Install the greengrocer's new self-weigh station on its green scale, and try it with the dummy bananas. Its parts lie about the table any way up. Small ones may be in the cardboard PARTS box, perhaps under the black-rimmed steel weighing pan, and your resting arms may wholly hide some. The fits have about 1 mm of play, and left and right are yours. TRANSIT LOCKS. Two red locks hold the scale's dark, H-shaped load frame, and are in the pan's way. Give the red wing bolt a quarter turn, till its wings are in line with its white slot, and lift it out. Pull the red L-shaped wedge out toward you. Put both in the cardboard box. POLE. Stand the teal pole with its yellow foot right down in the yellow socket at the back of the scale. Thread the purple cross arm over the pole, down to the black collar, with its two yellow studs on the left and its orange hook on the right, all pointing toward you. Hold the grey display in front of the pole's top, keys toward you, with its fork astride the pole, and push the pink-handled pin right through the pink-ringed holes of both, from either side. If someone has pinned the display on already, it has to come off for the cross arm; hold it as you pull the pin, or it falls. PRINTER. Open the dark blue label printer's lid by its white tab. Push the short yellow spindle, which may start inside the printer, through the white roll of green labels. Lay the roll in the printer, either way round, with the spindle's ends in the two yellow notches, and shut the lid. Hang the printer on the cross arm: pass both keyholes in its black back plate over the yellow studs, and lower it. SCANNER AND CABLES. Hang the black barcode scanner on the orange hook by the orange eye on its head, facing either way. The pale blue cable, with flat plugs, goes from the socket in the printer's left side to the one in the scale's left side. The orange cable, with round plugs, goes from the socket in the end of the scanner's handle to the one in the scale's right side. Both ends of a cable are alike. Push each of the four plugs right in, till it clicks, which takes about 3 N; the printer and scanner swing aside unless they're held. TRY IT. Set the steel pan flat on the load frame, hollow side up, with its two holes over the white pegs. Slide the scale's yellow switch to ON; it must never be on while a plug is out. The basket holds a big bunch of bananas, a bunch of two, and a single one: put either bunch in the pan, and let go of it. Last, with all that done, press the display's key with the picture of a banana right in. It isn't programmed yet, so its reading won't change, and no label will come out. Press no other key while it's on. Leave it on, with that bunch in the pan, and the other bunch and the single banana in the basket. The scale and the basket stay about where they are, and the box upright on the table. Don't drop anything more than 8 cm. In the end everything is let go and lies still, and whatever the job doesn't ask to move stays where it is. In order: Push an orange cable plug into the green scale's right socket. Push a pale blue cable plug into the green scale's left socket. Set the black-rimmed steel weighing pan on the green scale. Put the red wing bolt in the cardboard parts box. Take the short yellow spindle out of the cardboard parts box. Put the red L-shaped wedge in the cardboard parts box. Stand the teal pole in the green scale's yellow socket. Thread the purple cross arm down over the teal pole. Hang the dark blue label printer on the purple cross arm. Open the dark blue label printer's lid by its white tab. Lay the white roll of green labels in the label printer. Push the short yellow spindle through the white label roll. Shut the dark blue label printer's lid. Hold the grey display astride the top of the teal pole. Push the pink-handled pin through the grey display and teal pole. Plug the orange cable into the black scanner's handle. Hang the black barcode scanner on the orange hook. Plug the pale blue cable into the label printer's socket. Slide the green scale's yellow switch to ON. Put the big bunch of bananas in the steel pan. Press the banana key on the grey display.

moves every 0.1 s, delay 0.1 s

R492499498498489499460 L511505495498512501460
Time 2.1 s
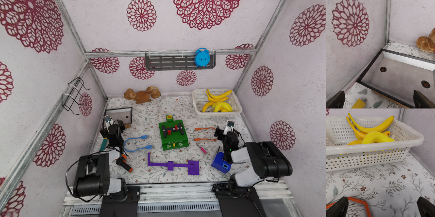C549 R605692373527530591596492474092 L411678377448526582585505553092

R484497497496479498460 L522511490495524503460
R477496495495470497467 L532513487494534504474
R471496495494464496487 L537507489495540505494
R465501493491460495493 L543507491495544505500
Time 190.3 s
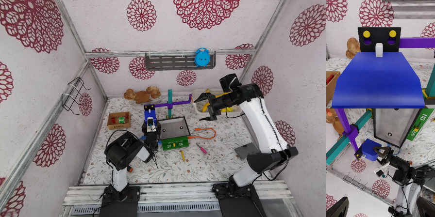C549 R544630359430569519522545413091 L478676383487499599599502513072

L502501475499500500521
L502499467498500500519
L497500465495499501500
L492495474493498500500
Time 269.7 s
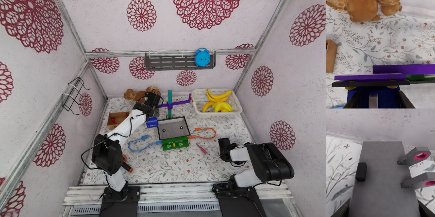C549 R628710335582550527531500405072 L479667391496578563599496512053

R500500500500500500460 L494503500499498501534
L494502501499498501515
L497497505
L505480516510499496500
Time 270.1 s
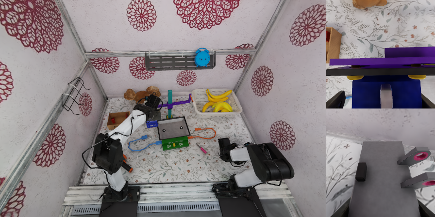C549 R628710335582550527531500405072 L476675386491585552599503513091

L507474517512499495500
L507474517512499495500
R499486500 L508464508513500495500
R497472500500500501490 L508456497512501496500
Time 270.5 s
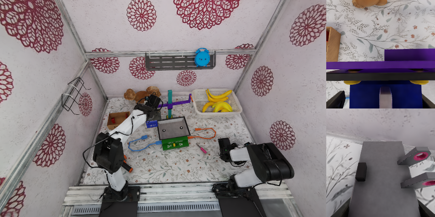C549 R628710334583550526531499405072 L477673388492583555599501513091

R489462503500498504490 L510457485515505499500
R481460508501496507490 L512461478517509502500
R466468507497492512490 L518476474520515506500
R457475502493489516490 L519490476523519509500
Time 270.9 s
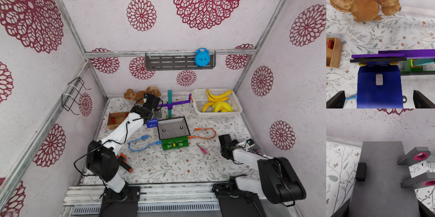C549 R623698337579553532535504406072 L479661382497574567600498507091

R447476500491487520490 L521497481526521511500
R441474500491487523490 L523494485529523511500
R436472500490486525490 L527486488533524509500
R434471499490486526490 L528481489534524508500
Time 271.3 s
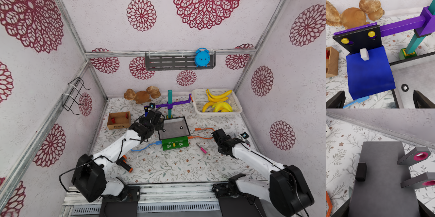C549 R607690341563567539548506413072 L484666373504562578599509488091

R433471498490485527490 L528478487535524508500
R432471498490485527490 L529477486535524508500
R430471499489484527490 L528477483535524507500
R428471501489483527490 L529477481535525507500
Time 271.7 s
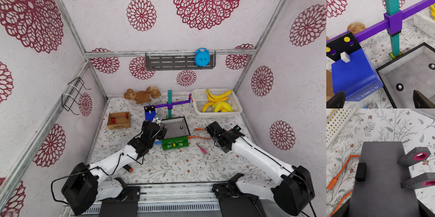C549 R584679344533584543561515422072 L491667366521539589590527466091

R426469502490482528490 L530476478535526507500
R425468502491481529490 L532475476535528507500
R424466503492480529490 L533474472536529506500
R422464503492479529490 L533475470537530506500
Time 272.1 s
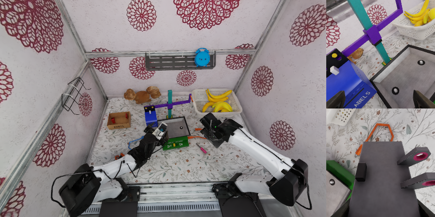C549 R563671346504592538567525430072 L497667360539519590577546456091

R420462504493478529490 L527477476529523504500
R419460503493477530490 L520478483520516501500
R419459503494477531490 L514476488514510498500
R419457502494477532490 L510483489510507498500
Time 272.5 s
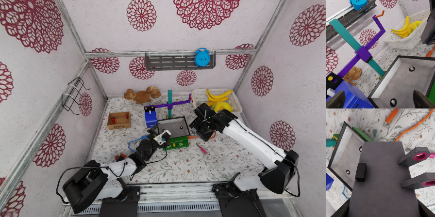C549 R541662350475593529570538439072 L502664357552505585568558455091

R418455502495476532490 L508489490507506498500
R416452502496476533490 L507493491505506499500
R437460500498481526490 L505496493503504499500
R459469498501486519490 L503499495
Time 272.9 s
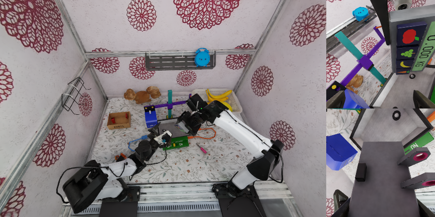C549 R521655352451586516569549447072 L504661355556500583566560455091

R478476496502490513490 L501501497
R484478497504492511490
R485478499504493510490
R486479499505494509490
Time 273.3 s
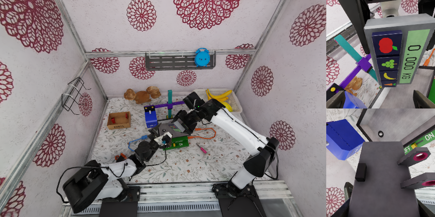C549 R518654351447584512569551448072 L505661354557499582566560454091

R488480500505495508490
R491486501504496506490
R495491500502497504490
R497495500501499502490
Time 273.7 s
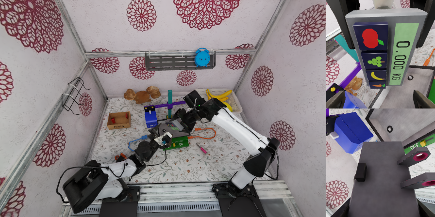C549 R515650352441580512567557453072 L505661354557499582566560454091

R499497500
hold
hold
hold
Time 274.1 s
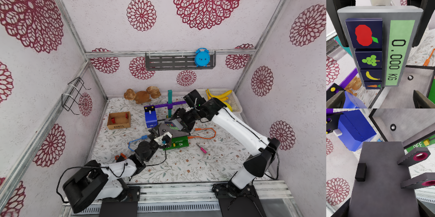C549 R515649352440579512567558454072 L505661354557499582566560454091

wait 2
L503501506
L507501511
L511499516
L513490518
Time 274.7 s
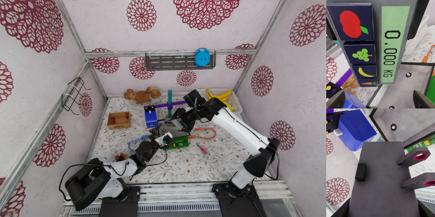C549 R515649352440579512567558454072 L506665355557503582564560453091

L513482519503500496500
L511482517503501496500
L510484514503501496500
L507486510503501496500
